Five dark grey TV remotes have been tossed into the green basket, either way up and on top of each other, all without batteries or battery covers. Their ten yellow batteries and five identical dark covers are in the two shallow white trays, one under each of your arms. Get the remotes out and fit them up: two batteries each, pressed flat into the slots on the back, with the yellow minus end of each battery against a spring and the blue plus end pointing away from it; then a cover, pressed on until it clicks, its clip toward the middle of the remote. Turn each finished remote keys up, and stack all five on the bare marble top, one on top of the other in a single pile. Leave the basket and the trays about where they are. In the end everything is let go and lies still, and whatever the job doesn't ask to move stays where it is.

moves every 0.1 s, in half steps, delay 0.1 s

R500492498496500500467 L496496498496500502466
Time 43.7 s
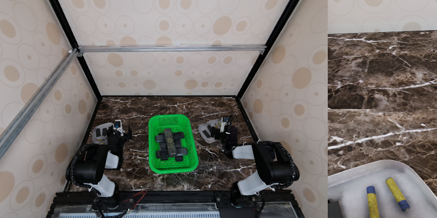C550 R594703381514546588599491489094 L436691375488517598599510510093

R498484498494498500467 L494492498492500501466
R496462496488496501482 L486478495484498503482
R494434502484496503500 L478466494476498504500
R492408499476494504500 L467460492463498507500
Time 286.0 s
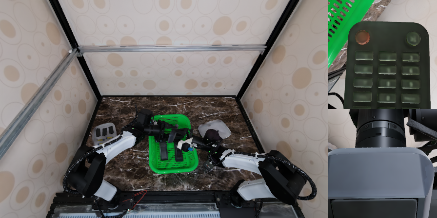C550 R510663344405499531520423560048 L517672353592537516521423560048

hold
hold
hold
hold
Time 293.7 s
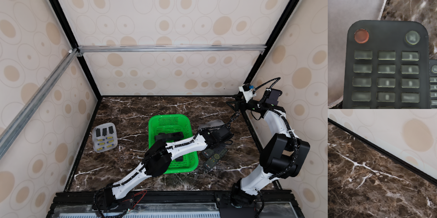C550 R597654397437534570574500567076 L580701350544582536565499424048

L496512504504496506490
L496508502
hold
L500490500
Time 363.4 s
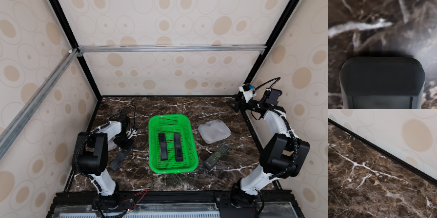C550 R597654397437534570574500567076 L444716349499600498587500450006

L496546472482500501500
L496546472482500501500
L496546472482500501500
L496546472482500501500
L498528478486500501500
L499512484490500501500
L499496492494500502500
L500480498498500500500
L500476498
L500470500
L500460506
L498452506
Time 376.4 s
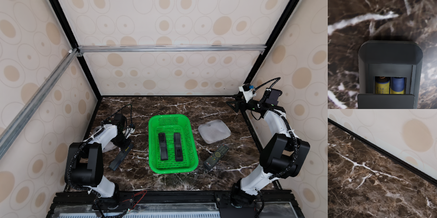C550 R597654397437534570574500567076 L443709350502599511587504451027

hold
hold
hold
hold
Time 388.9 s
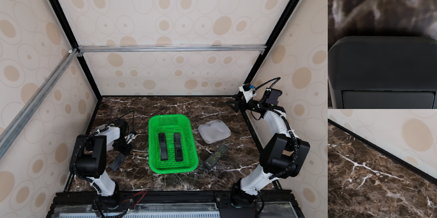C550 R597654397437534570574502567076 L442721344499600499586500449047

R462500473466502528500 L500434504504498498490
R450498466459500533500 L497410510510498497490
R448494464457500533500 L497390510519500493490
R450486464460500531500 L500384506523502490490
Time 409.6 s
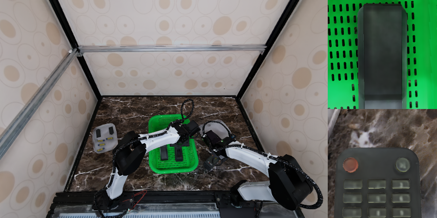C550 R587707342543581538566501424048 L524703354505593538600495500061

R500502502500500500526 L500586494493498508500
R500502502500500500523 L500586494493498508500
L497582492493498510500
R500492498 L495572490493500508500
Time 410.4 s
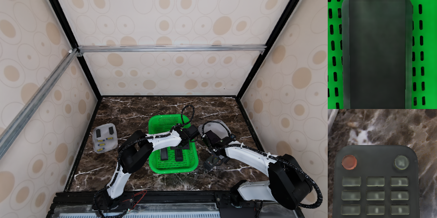C550 R586705341543582538567499426072 L526714355504593537600496501061

R485442481504506502500 L491546489493500510500
R492454477500506500500 L491542489493500508500
R492456477 L491540489493500508500
R493458481 L491540489493500508500
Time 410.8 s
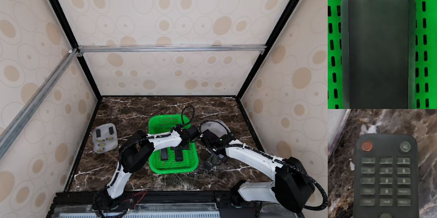C550 R582699339542582538567500426072 L525715354503593536600497501061

R495462484502506500500 L491540489493500508500
R499468486504506500500 L491534489495500508500
R499468488504504500500 L493524491
R497468488 L496512494
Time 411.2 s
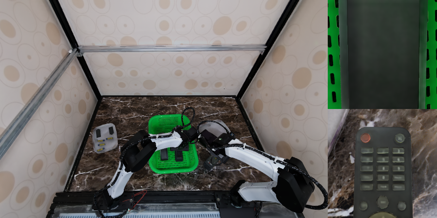C550 R581696337543582537566499425072 L524719353500594534600500500061

R493466489
R495468492504504500500
R498472494504504500500
R502478496504504498500
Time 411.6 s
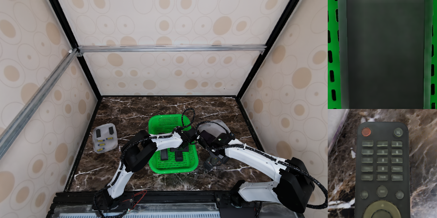C550 R580694336543582538566500425072 L524719353500594534600500500061

R504480496
R504482498
R504482500
R502484502
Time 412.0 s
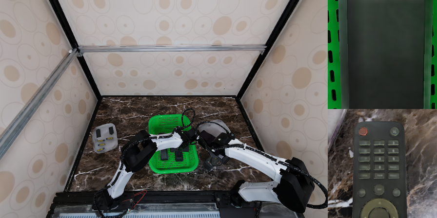C550 R580693336543582537565500424072 L524719353500594534600500500061

R502486502
R504492500
R502496500
hold
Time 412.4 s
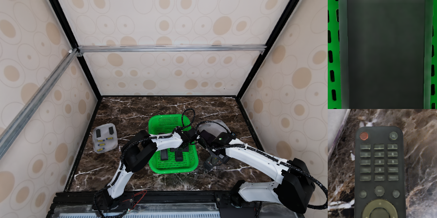C550 R580691336544581538565501424072 L524719353500594534600500501061

hold
hold
L498502500498498500460
L498502500498498500460
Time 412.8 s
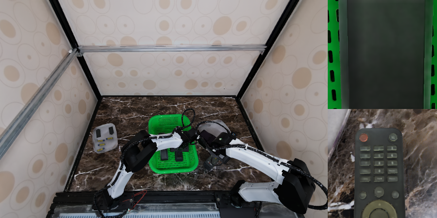C550 R580691336544581538565501424072 L524719353500594535600500501047

L500502498498500500460
L500502500498500500460
L500502500498500500460
hold
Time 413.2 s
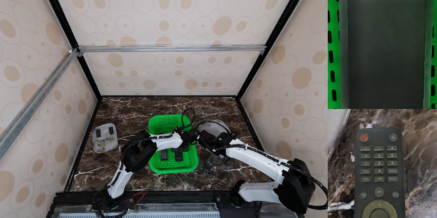C550 R580691336544581538565501424072 L524719353500594535600500501047

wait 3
R500498502500502504500 L502488500
R500496504501504508500 L502476500
R499488510503508518500 L502466500
R497482514504510528500 L502458500
R495474520507514541500 L502434502502500498490
R490470521511514547500 L502410504506500496490
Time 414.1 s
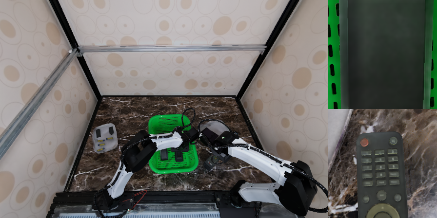C550 R581689337539584538560508420072 L524719352499595531600501501047

R486472521511512547500 L501382508508500495490
R485474519511508545500 L501362510511500491490
R481480519509504539500 L501358510513500489490
R481478519511502539500 L499350510513500489490
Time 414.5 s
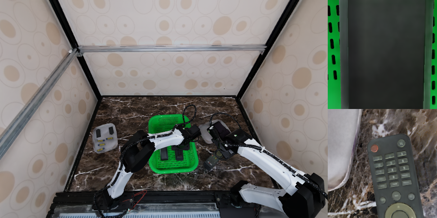C550 R582685340526588540550523416072 L525709352499595531600501500047

R480476523515502539500 L496352506513500491490
R482474523515500537500 L494364506511500493490
R480470527521500540500 L476366502510502495490
R480470529523500540500 L460364501508506497490
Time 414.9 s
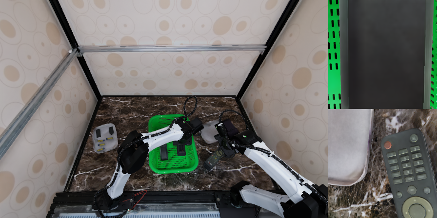C550 R582682342515588545542536416072 L526697353501595532600498500047

R480476525520498534500 L460382499508506497490
R482482523518496529500 L439394506508508497490
R482488521516494525500 L423408506506512498490
R485490517514496523500 L419422504506514498490
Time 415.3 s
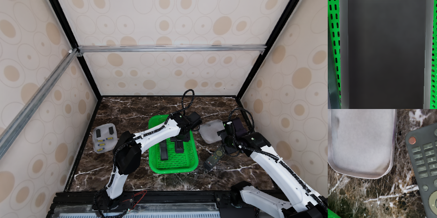C550 R581678344505585553534548419072 L520687353502595530600498499047

R485490515513494519500 L412434504506516500490
R485492515511494515500 L410446501504518500490
R487496513511494513500 L406454501504520500490
R487498511509494511500 L429454505508516497490
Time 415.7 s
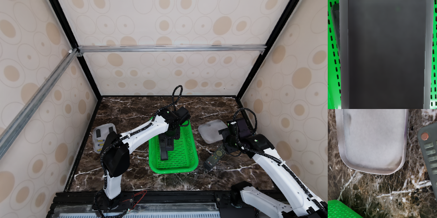C550 R581676345500583556531554421072 L506685353501597526600501495047

R489498509507494509500 L433454505510518497490
R489498511505494508500 L431454505510520495490
R491500509506496506500 L417456506510520495490
R491500509506496506500 L433456509512516495490
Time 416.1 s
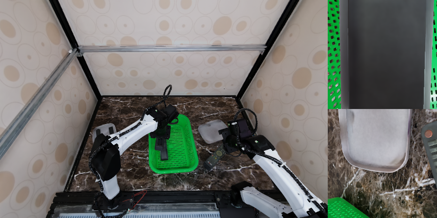C550 R580676346498582557530555422072 L494684353501597523599501489047

R491500507504496504500 L435454511512518495490
R496498506 L433458509512520495490
R498498504 L419462506512522495490
L435460507514518497490
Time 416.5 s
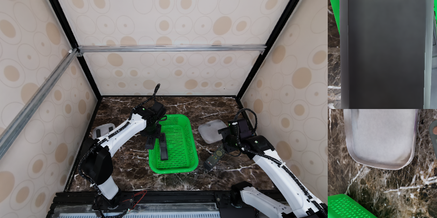C550 R579676347496581559530557424072 L482684354503598521599500485047

L437458507516520495490
L435462509514522495490
L419466506512522497490
L435462507514518497490
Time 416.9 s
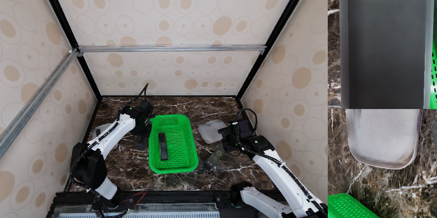C550 R579676347495581559530557424072 L470683355506598520598498481047

L440466504516522499490
L436470501516524499490
L426474501516524497490
L421490508518524497490
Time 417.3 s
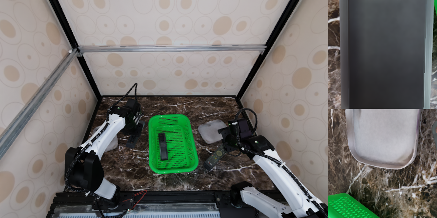C550 R579676347495581559530557424072 L458684355508598519597497476047

L435508509520530497490
L461506509520528499490
L481518513522528500490
L493528520524526498490
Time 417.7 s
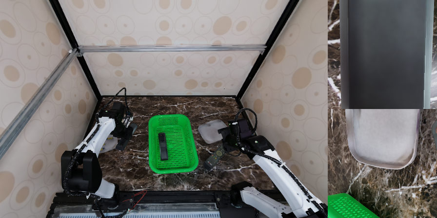C550 R579676347495581559530557424072 L449691354510598518595496469047

L497540520524524498490
L496546524526520498490
L500548532528520500490
L502550534528518500490
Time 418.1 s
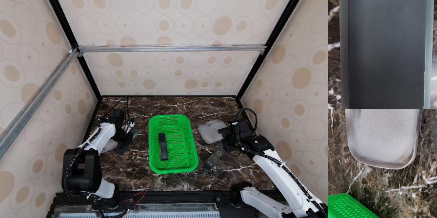C550 R579676347495581559530557424072 L449703352514597519592495460047

L501546536526516500490
L501538538526514500490
L499526540526512500490
L499510538524510500490
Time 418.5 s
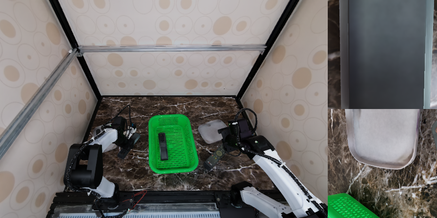C550 R579676347495581559530557424072 L449715352515597520589496455047

L500504534522508500490
L500500532520506499490
L500500526518506499490
L498500524516504499490
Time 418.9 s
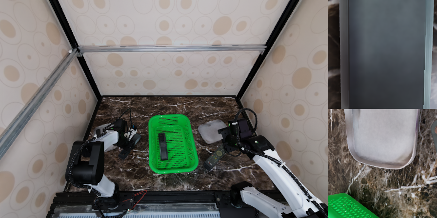C550 R579676347495581559530557424072 L449719354516596523589497454047

L498492522516504501490
L499496518512504501490
L497500514510504501490
L497502512508504503490
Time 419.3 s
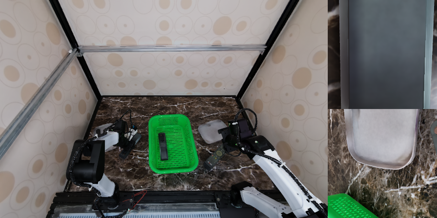C550 R579676347496581559530557424072 L449720356517595527588498453047

L496502506508502503490
L496502502506502502490
L496500498
L494500498
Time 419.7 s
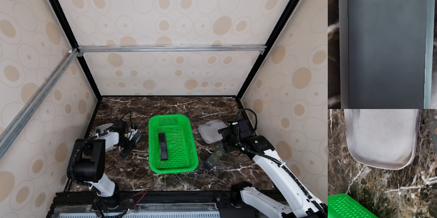C550 R579676347496581559530557424072 L449721357517594529588498453047

L496500496
L496500498
L496500498
L494500498
L494500498
L496498498
L498496498500502502490
L500492500500500500490
L500492500
L500492500
L500492500500500500519
L500492502500500500519
L500492502500500500517
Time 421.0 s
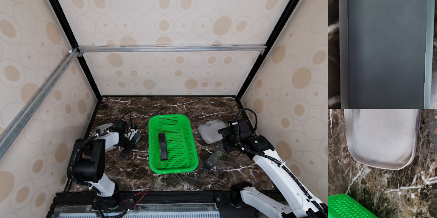C550 R579676347496581559530557424072 L450721357518594528588497453064

L500500500500500500500
L500500500
hold
L500498500
L500496498
L500494498
L500492498
L498492498
L494488500
L490486503502498502500
L492472503
L494460504
L494456504
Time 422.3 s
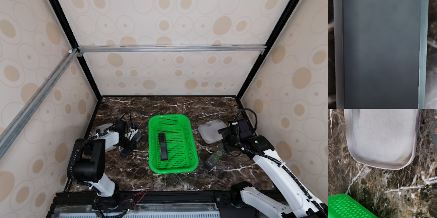C550 R579676347496581559530557424072 L450721356518595526588496453064

L495452510508500503500
L495436516512500503500
L495422520514500503500
L492406523514502503500
